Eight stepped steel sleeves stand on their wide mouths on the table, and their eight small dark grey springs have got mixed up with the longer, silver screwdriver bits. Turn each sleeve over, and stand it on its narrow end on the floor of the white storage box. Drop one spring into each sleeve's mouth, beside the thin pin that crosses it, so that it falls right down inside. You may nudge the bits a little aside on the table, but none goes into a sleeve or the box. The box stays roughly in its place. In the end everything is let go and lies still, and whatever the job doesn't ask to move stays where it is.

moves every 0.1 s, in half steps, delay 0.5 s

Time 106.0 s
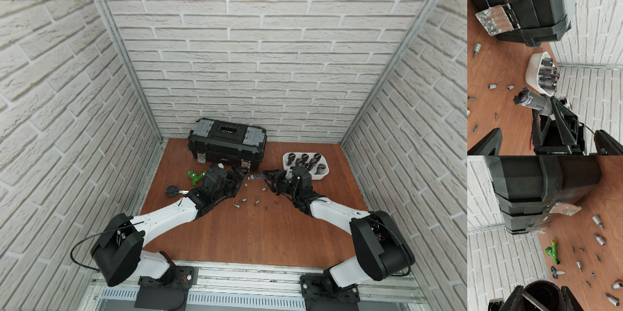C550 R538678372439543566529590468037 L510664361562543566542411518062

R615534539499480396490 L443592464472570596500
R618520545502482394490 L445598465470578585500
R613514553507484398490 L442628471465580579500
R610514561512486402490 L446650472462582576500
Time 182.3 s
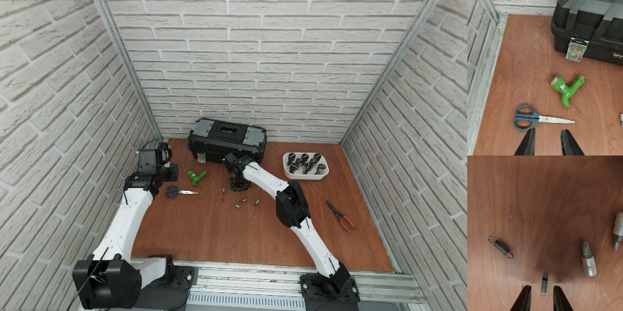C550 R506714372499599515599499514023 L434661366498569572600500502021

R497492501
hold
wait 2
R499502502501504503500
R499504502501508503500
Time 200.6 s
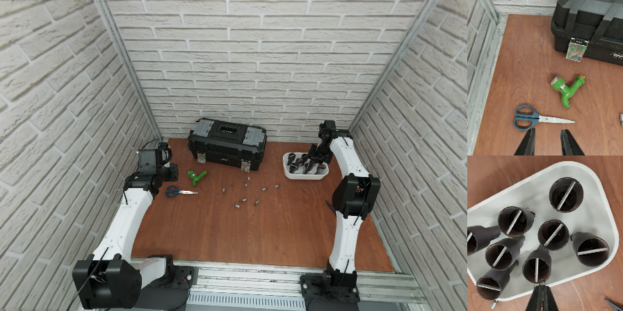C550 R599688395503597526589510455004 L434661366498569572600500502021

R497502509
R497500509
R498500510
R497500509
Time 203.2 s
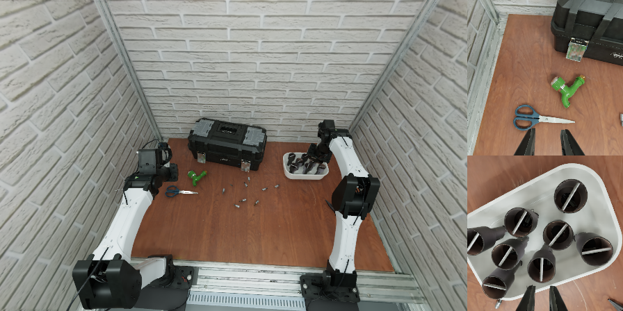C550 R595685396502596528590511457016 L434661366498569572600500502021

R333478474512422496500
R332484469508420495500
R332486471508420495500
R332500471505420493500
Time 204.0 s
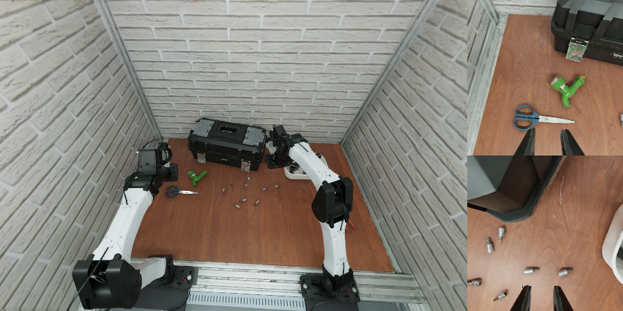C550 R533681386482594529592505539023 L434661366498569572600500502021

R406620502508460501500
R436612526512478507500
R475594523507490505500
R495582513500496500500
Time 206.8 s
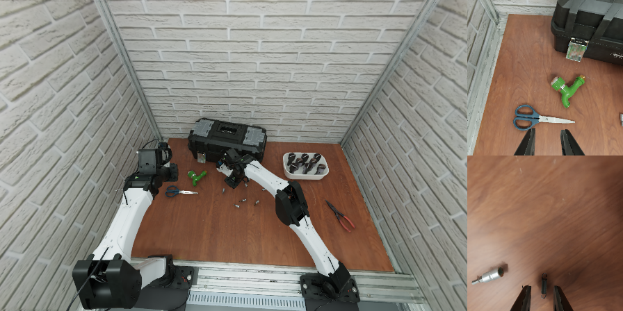C550 R494713380474595519559500581023 L434661366498569572600500502021

R500522506503502503500
R507526498500502500500
R512526491497502497500
R508504496
R506500496
R508500496
R508500495
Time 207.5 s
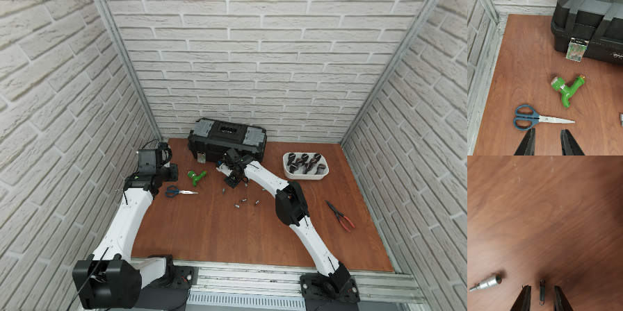C550 R494716380473594520559500581023 L434661366498569572600500502021

R508500495
R508500495
R508500495
R508500495
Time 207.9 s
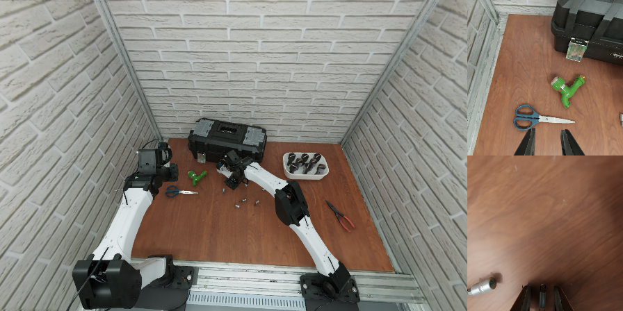C550 R494716381473594521559499581023 L434661366498569572600500502021

R508500495
R506500496
R506500496
R506500496
R505500498
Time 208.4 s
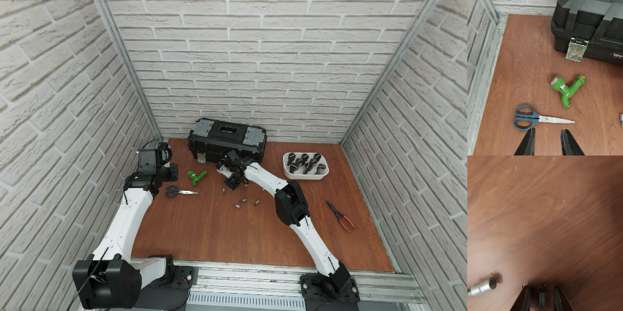C550 R494716381473594521559499581023 L434661366498569572600500502021

R505500498
hold
hold
hold
hold
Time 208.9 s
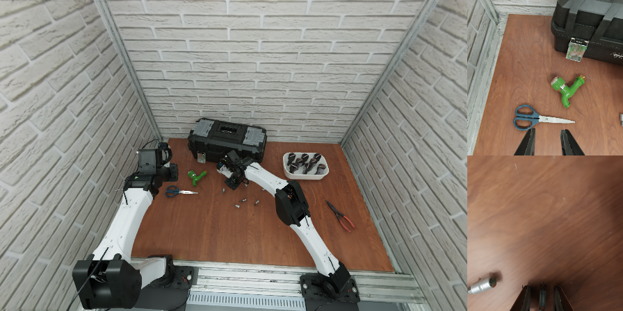C550 R495716380473594521559499581023 L434661366498569572600500502021

hold
R497500501500500500477
R497500501500500500477
R497500501500500500491
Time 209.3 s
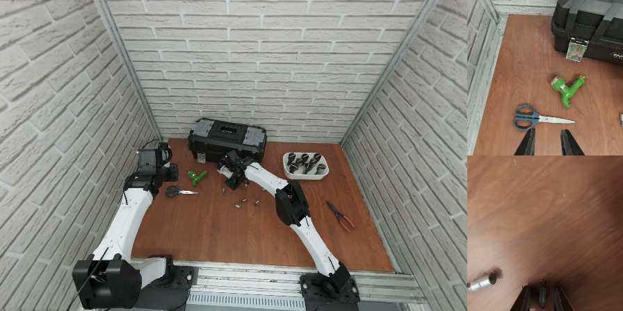C550 R495716380474594520559499580023 L434661366498569572600500502021

R497498503
R495500502
R494502506
R501486498498498499497
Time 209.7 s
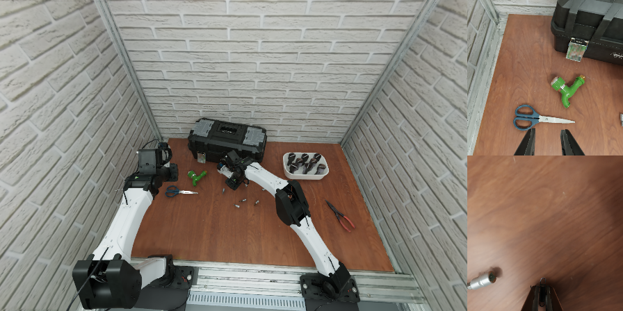C550 R495716380474595520560500580004 L434661366498569572600500502021

R507470488495498496497
R514436479491498495497
R518408474489498494497
R546374478496496492497
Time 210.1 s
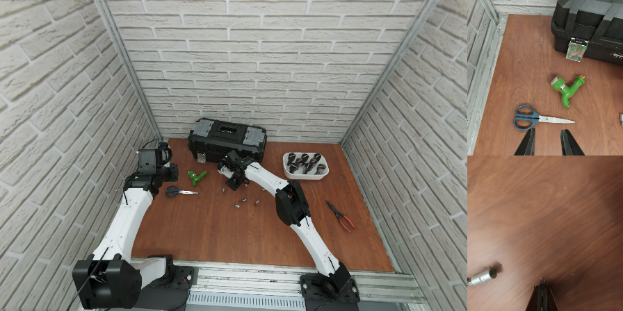C550 R496716379475595519560500580004 L434661366498569572600500502021

R580366480499492491497
R629392491498490482497
R652384514508488484497
R662398541519488488497
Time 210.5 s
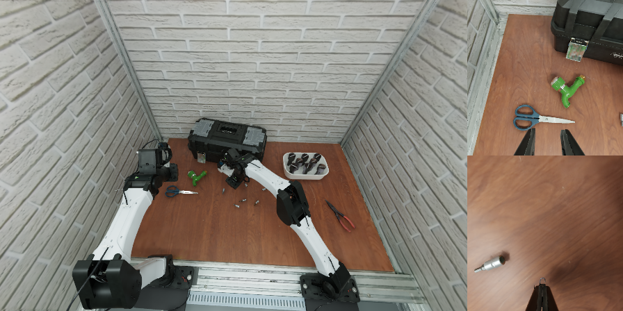C550 R497706378476596518560500580004 L434661366498569572600500502021

R663422550527486489497
R666460536519484483497
R664484534513482481497
R663498548513482481497
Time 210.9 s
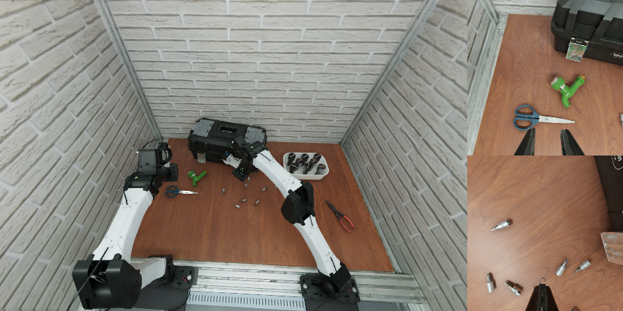C550 R511689379481597516560498580004 L434661366498569572600500502021

R666502558514482479497
R653508564517486483497
R636516564516488485497
R584522543512490490497
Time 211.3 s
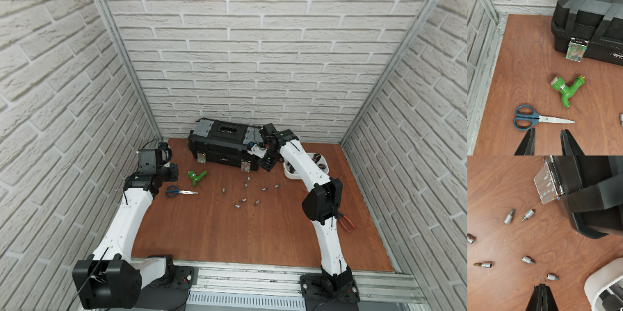C550 R541680384488597522559489580004 L434661366498569572600500502021

R544526524504492495497
R510526512501492498497
R493520508500492500497
R490520509500492500497
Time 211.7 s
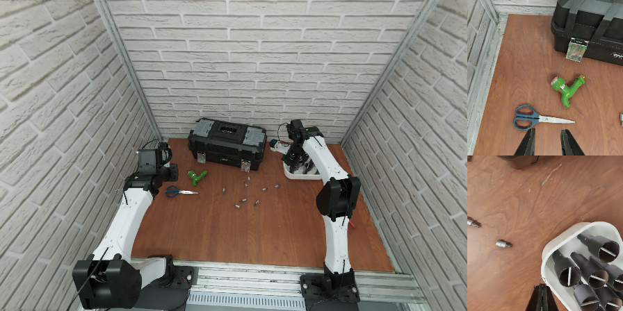C550 R570682392497597526558481579004 L434661366498569572600500502021

R490522509500492500497
R489534517504492499497
R489546526508494501497
R489554513502494501497
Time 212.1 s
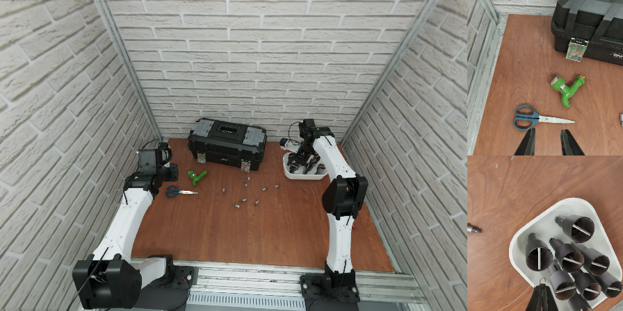C550 R577683394499596528558478578004 L434661366498569572600500502021

R490544503500494500497
R492524505502494501497
R492514505504494501497
R490504509506494502497
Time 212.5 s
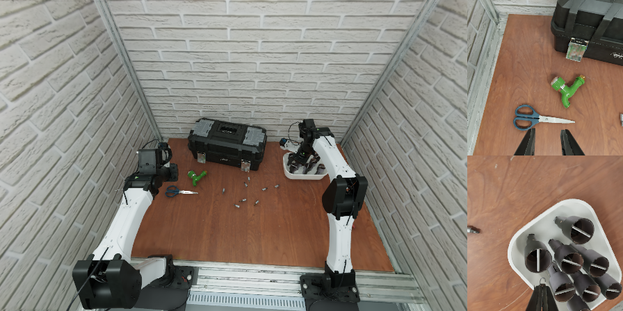C550 R577686395499596527558478579004 L434661366498569572600500502021

R488502509504494501497
R489500507504494501497
R489500507504494501497
R492500505504494501497
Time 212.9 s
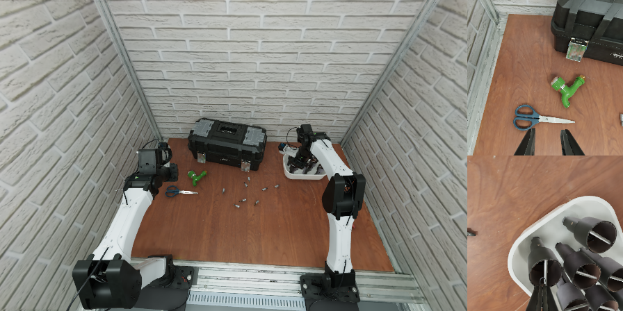C550 R577691394499597525557480579004 L434661366498569572600500502021

R492502504
R494502500
R494498500
R494498498
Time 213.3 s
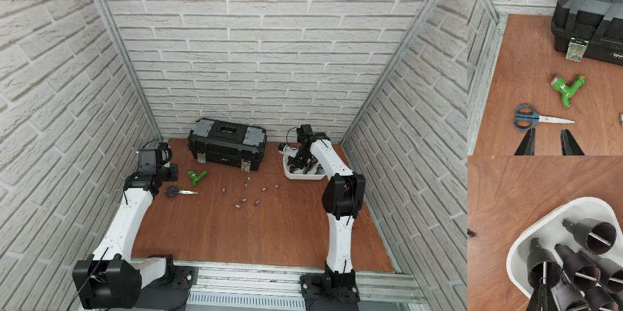C550 R577691395499596526557479579004 L434661366498569572600500502021

R496496499
R496496499
R498496499
R500496500
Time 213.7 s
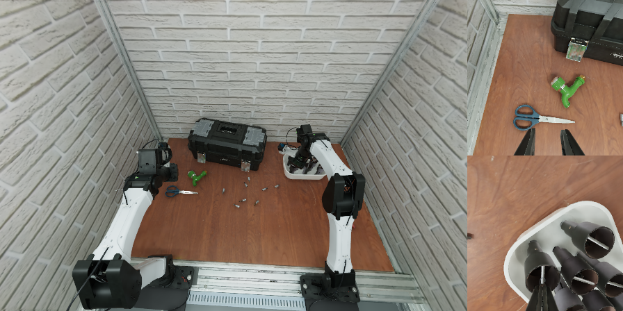C550 R577692395499596527556478580004 L434661366498569572600500502021

R501496498
R501496498
hold
hold
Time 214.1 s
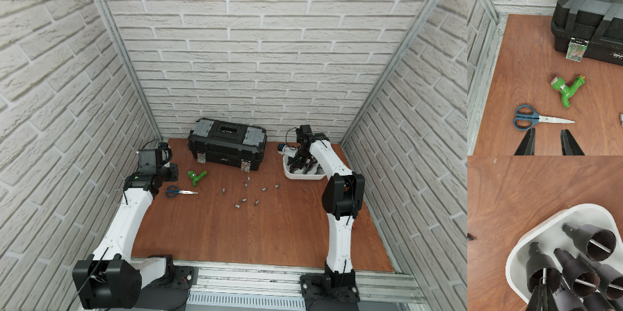C550 R576692395498596527555479581004 L434661366498569572600500502021

hold
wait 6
R502500501500500500514
R500500500500500500513
R500500500500500500510
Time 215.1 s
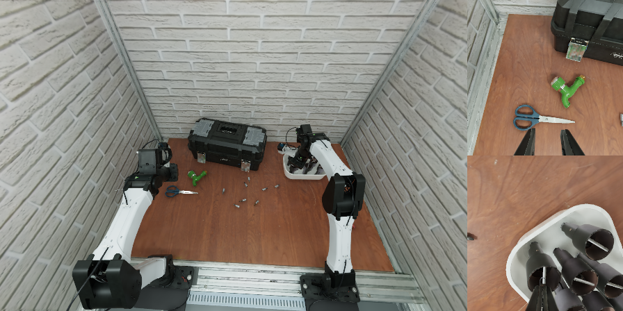C550 R576691395498596527555478580004 L434661366498569572600500502021

R501502498
R502488490496500499500
R502472484492502499500
R503448480490500498500
R502428484492498497500
R504438495497508501540
